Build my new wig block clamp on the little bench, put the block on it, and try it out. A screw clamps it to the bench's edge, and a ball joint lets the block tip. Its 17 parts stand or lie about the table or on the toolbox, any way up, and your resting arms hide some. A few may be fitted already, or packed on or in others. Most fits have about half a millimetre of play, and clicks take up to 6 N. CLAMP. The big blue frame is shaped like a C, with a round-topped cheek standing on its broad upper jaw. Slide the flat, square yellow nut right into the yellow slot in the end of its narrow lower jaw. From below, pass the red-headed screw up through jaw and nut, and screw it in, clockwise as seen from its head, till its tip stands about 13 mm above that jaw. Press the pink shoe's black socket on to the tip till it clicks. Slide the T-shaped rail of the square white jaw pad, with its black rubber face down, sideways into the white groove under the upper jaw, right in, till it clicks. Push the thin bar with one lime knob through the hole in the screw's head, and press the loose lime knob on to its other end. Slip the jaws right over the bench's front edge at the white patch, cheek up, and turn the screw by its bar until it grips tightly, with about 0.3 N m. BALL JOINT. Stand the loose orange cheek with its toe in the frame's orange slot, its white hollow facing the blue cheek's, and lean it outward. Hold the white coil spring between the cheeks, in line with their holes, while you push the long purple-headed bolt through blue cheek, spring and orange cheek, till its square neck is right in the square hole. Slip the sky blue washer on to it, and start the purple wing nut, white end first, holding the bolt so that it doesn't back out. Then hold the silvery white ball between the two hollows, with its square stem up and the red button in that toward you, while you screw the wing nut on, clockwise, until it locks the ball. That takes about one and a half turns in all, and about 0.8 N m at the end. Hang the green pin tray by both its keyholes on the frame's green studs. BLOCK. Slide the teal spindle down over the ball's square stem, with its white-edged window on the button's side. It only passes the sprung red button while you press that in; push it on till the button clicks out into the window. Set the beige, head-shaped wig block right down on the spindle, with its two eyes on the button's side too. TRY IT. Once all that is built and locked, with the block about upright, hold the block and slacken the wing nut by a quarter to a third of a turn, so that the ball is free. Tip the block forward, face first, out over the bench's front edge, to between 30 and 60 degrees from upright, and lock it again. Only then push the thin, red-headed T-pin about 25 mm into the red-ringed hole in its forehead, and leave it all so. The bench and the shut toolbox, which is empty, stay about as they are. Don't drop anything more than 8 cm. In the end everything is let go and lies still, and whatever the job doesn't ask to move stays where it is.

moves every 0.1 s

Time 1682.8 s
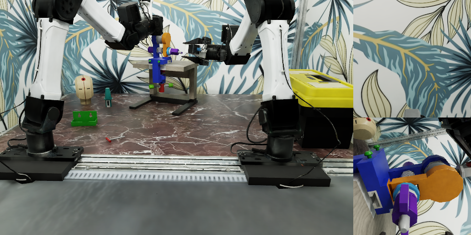C519 R505528531410498544510402516047 L484499543542474587590499456014

R500503499497500500500
R500503500
hold
hold
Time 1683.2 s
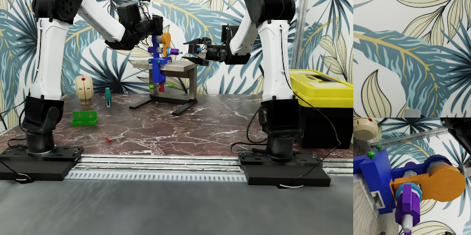C519 R505529531410499544509402517047 L484499543542474587590499456014

hold
hold
hold
R496500501
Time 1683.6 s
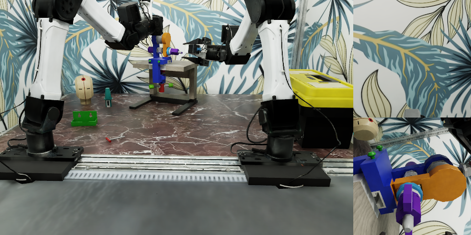C519 R505529531410499544509402518047 L484499543542474587590499456014

R493501502
R492500502
R492501504
R489501504
R489500504
R488500505
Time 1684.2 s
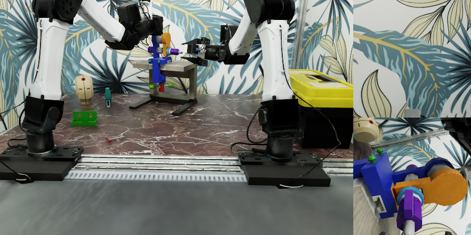C519 R504529530410500544509402518047 L484499543542474587590499456014

R488501507500500501500
R489502507
R491503507
R493506507
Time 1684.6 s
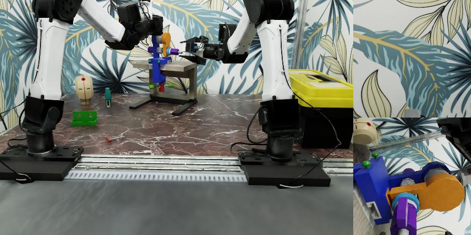C519 R502528530410499543510402518047 L484499543542474587590499456014

R494506507
R494507507
R494507507
R495506505
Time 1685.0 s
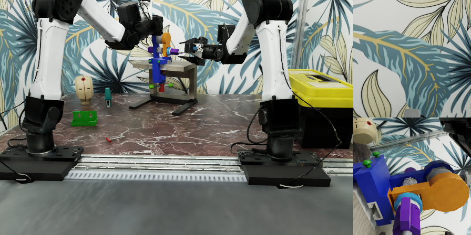C519 R501529532410499544510402519047 L484499543542474587590499456014

R497503503
R499499502
R500497501
hold
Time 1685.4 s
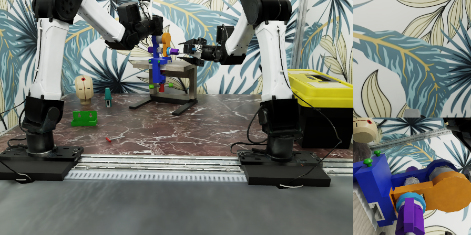C519 R501529532410499544510402519047 L484499543542474587590499456014

hold
hold
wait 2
R498501501
R496501502
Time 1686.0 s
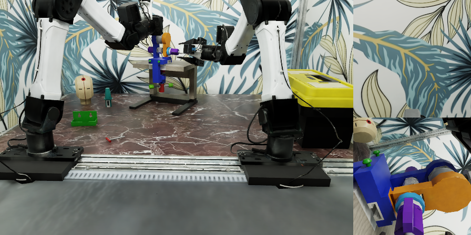C519 R500529532410499544510402518047 L484499543542474587590499456014

R494501503
R494500503
R494500503
R494501504
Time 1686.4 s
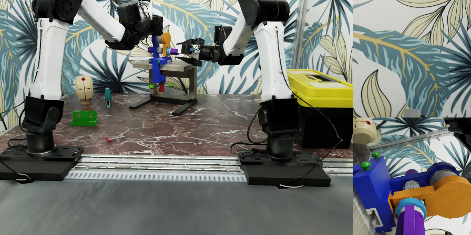C519 R499529533410499543510402518047 L484499543542474587590499456014

R494501504
R493502503
R496502502
R498501502
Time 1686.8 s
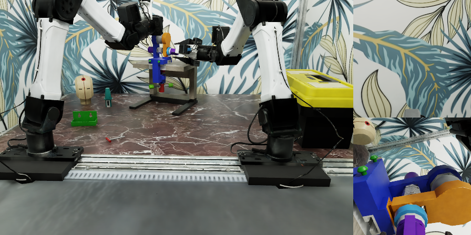C519 R496529534410498543510402518047 L484499543542474587590499456014

R500501502
R500502502
R500503501
R500503501
R500502501
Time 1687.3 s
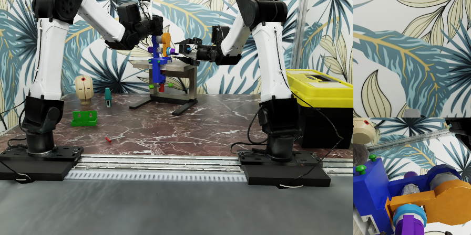C519 R496529534410498544511402518047 L484499543542474587590499456014

R500502500
hold
hold
hold
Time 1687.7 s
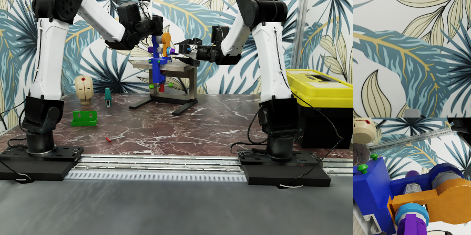C519 R496530534410499544510402519047 L484499543542474587590499456014

hold
hold
R500500500500500500460
R500500500500500500460
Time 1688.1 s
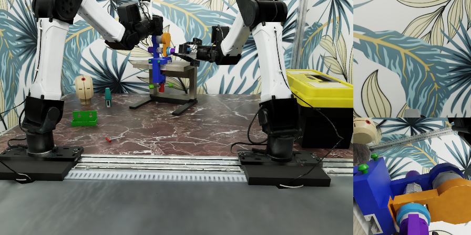C519 R496530534410499544510402519027 L484499543542474587590499456014

R500500500500500500474
R500499500501500500478
R500499500501500500478
R500499500501500500478
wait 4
R502498500
R504498500
R503498500482500509490
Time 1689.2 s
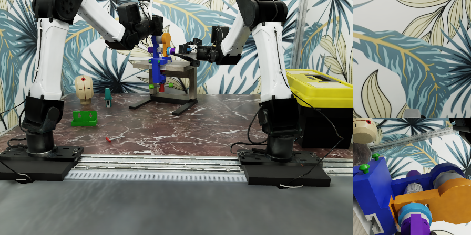C519 R496530534410500544510403520024 L484499543542474587590499456014

R503498501464499518490
R503499501447499526490
R502499501438498531490
R502499501434498533490
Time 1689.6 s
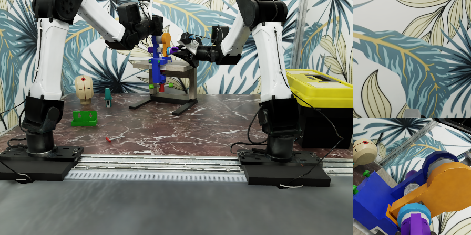C519 R496530534410499544529424559024 L484499543542474587590499456014

R502499501431498534490
R502499501429498535490
R502499501427498536490
R502499501426498537490
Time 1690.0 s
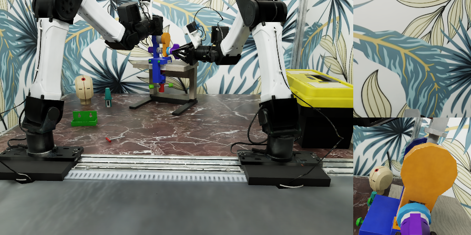C519 R496530535410499544542473587024 L484499543542473587590499457014

R502499502425498537490
R502499502425498537490
R502499501424497538490
R502499501422498538490
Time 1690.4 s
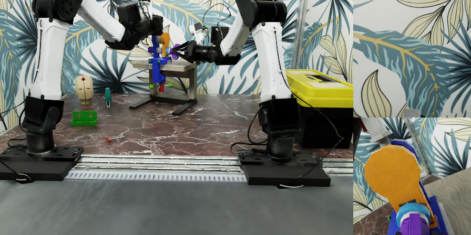C519 R496530535410499544540541582024 L484499543542473587590499457014

R502499502421498539490
R502499501439498530490
R502499501454499523490
R502499501467499516490
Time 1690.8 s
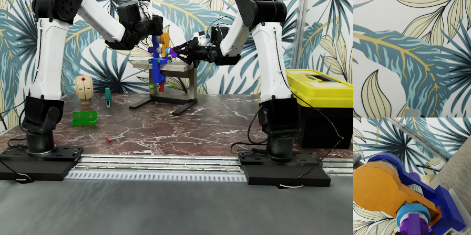C519 R496530535410499544524582552024 L484499543542473587590499457014

R502499501476499511490
R502499501482499509490
R502499501484499507490
R502499501486499507490
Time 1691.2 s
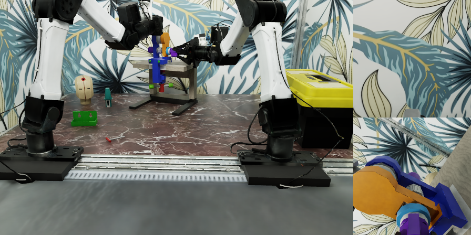C519 R496531535410499544520588543024 L484499543542473587590499457014

R502499501487500506490
R502499501489500505490
R501499501491500504490
R501499501493500503490
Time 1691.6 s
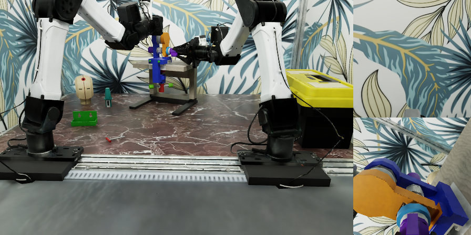C519 R496531535410499544517591538024 L484499543542473587590499457014

R500499500495500502490
R500500500496500501490
hold
hold
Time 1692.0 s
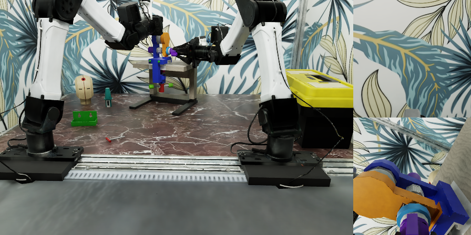C519 R496530535410499543516592535024 L484499543542474587590499457014

hold
R500500500493500503490
R501500500487500506490
R501500500488500506490
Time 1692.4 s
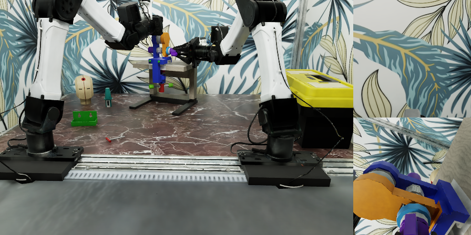C519 R496530535410499543513595529025 L484499543542474587590499457014

R500500500492500504490
R500500499496500502490
hold
hold
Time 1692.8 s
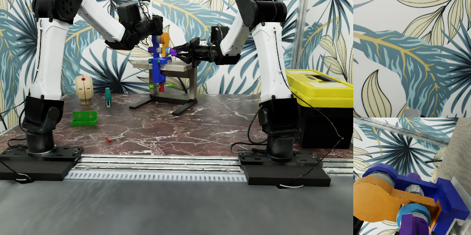C519 R496530535410499543511596524025 L484499543542474587590499457014

hold
L500500500500500500516
L500500500500500500516
L500500500500500500513
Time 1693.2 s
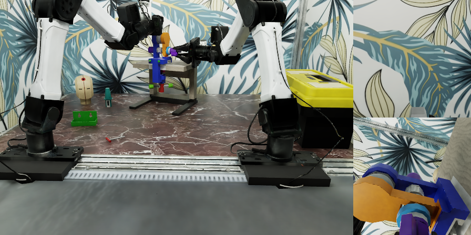C519 R496531535410499544510597522025 L483499543540474588591499459028

L504500498
L506500497
L506500497
L500504487499502500500
L494507477
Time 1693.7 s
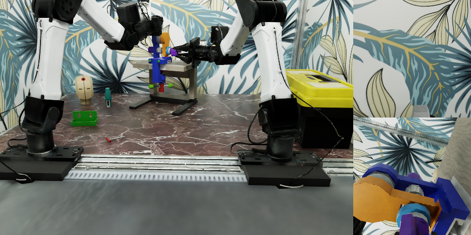C519 R496531535410499544510597522025 L483499543540474588591499459028

L483516472494499502540
L476513470492498502540
L477505474493497501540
L472506476491496500527
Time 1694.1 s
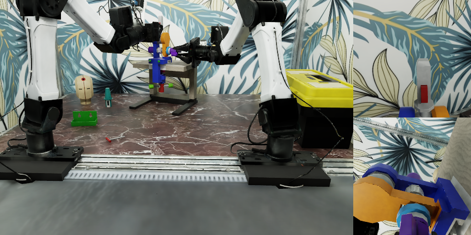C519 R496531535410499544510597522025 L477507535540483590592500460077

L469513478487495501517
L472517482487495501500
L469519482485494501500
L468524482484494501500
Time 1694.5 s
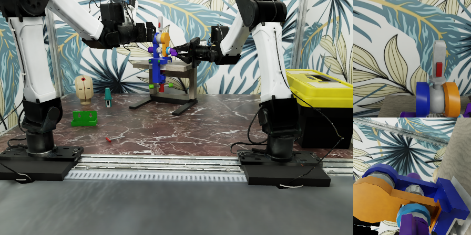C519 R496531535410499543510597523025 L468510528535495593593498465094

L466530480482493502500
L466531478482493501500
L467533477482492501500
L467535475482492502500
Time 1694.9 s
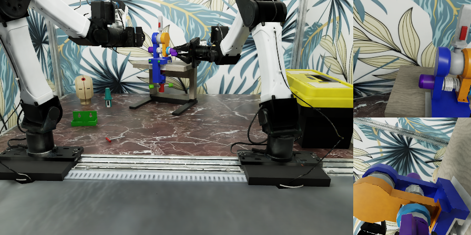C519 R496531535410499543510597523025 L459516522530509595595495471094

L475528482486494501500
L475528481487494501500
L474530479486493501500
L469534474485492502500
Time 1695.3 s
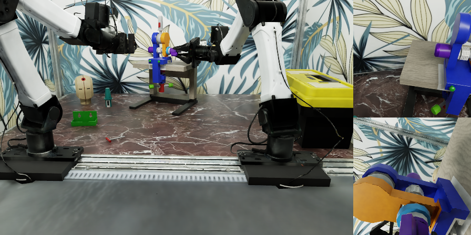C519 R496531535410499544510597523025 L451525516523524594597494478094

L475526479488494501500
L475527478489493501500
L475530476488493501500
L472535472486492502500
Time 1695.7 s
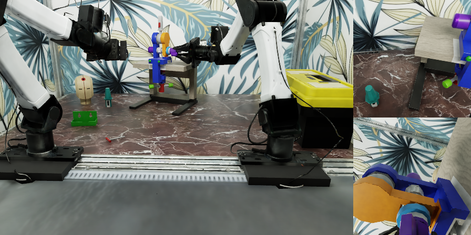C519 R496531535410499544510597523025 L443532509517534592599494484094

L477526478489493501500
L477527477489493501500
L476530475488493501500
L472535470487492502500
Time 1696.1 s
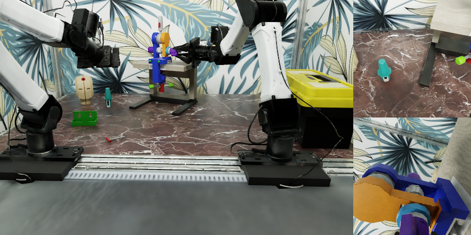C519 R496531535410499544511597523025 L438538503512542590599495489094

L477528476489493501500
L478529475489492502500
L477531473488492502500
L474535469487491502500
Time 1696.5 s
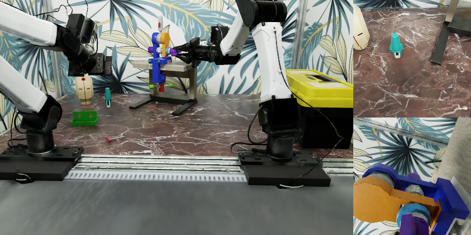C519 R496531535410499544511597523025 L431547494506552585600496496094

L478528475490492502500
L478530475490492502500
L477533474489492502500
L476534473489491502500
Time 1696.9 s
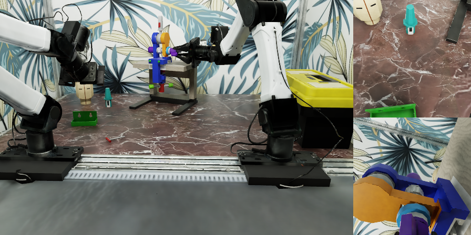C519 R496531535410499544511597524025 L424554487499560580600498502094

L480537483492492500500
L485539493495493499500
L487544501496494499500
L491543507497497499500
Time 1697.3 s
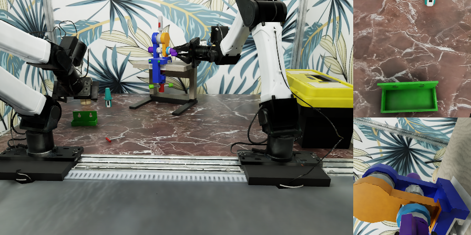C519 R496531535410499544511597524025 L418568483492567574600501510094

L493539512499498499500
L497526513
R500500500500500500520 L502508512505501498500
R500500501500500500520 L504495511507502498500
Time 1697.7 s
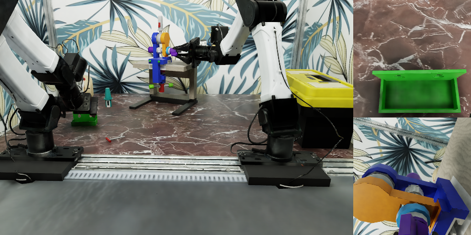C519 R496531535410500544510597522035 L416580484490571570599503511094

R510499495501499500518 L504490510507501498500
R521494490505498500500 L502494505504501498500
R532491485507500499500 L501497503503501499500
R539488484510502498500 L501498502
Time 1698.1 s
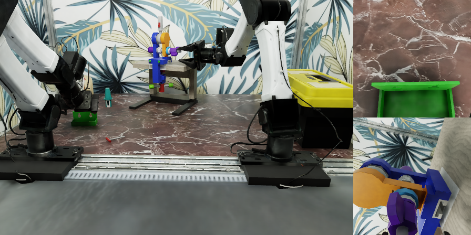C519 R503533532410502544511598519044 L417578486491568573599501511094

R532485486517503495500
R522480487525502491500
R514477487530502489500 L500502498
R512478486532502487500 L500502498
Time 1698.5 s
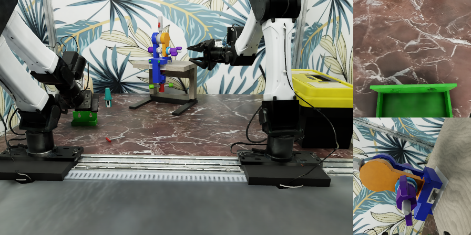C519 R511532528412502548519593530044 L417578486492567574599501510094

R513479486533503487500
R515480488533503486500
R516481489533504486500
R515481489533504485500
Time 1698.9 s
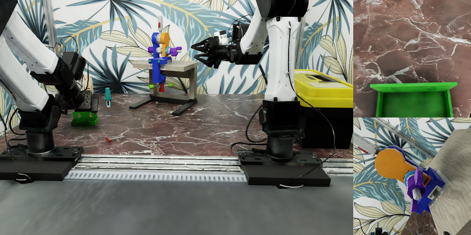C519 R515529524414501550529583548044 L417578486492567574599501510094

R509485488534504485500
R503490488534505485500
R496499488534505485500
R491506488533506485500
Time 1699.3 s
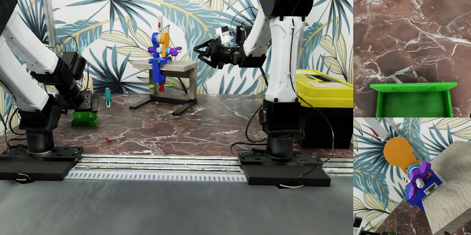C519 R517531519415500553542563566044 L417578486492567574599501510094

R487508487533507485500
R486507486534507485500
R488506487534507485500
R490505487534508485500
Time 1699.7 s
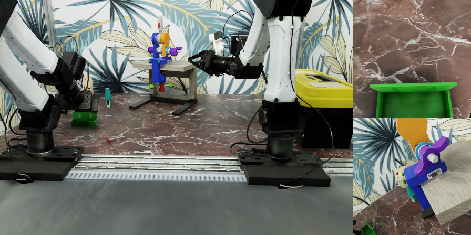C519 R512537512417500556551540576044 L417578486492567574599501510094

R491507486533508485500
R492508486530508485500
R495504492524507489500
R493502500520506491500
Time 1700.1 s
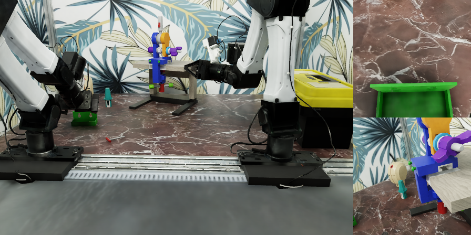C519 R510541506419497559558516580044 L417578486492567574599501510094

R491502504516505492500
R491503505512504494500
R491501506509503496500
R492499508507502497500
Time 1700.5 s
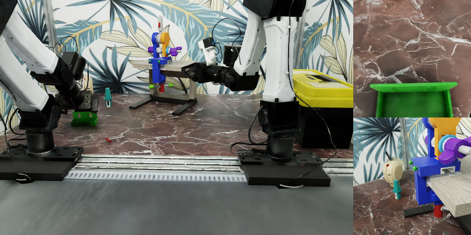C519 R507542506420497561560507579044 L417578486492567574599501510094

R490498509506501498500
R489496511506501499500
R489496512505500499500
R489496512505500499500
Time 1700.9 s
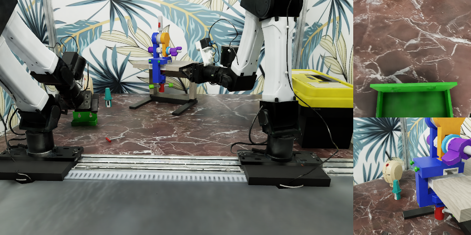C519 R505542507420497560560505580044 L417578486492567574599501510094

R491496510505501499500
R493498508504501499500
R495500507503501499500
R496499507503501499500
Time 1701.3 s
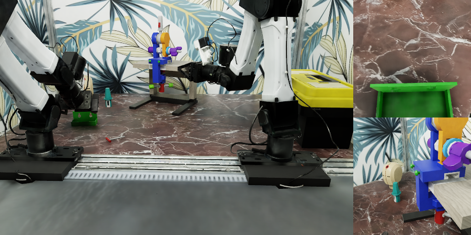C519 R504542508420496560560505580044 L417578486492567574599501510094

R496499507503501499500
R496499507503501499500
R496499505
R498499502
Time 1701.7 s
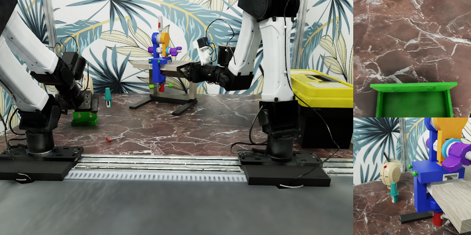C519 R503542509421496561561503579044 L417578486492567574599501510094

R499498501
R500498501
hold
hold
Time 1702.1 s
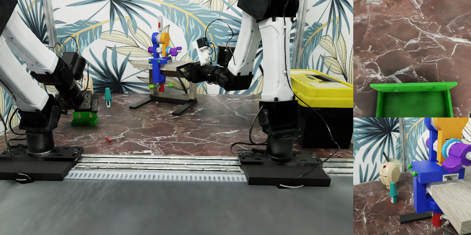C519 R503542510421496561561502579044 L417578486492567574599501510094

hold
R500498500
hold
hold
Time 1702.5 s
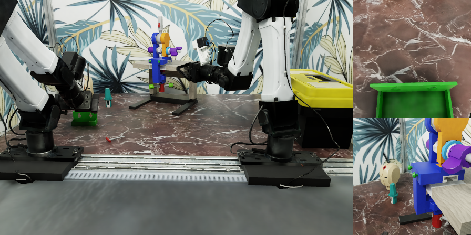C519 R503542510421495561561502579044 L417578486492567574599501510094

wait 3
L501500504501500499500
L502501508503500498500
L502504509503500498500
L502505510503500498500
